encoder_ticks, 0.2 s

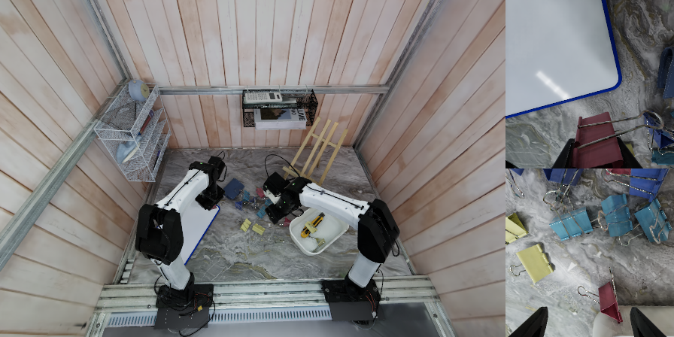R joints 44 102 79 -56 2 9, 273 -55 96, 16 11 -98, 55 -83 0, 78. L joints -17 99 82 -71 -4 -64, 312 223 113, 5 7 -100, 73 -68 -1, 31. Camera -121 65 884, 63 -2 -78, -3 -100 0
2546,3206,2948,1410,2073,2155,78,1850,3177,2976,1242,1999,1319,31

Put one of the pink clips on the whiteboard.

2647,3334,3088,1411,2067,2109,79,1924,3201,2981,1278,1972,1126,0
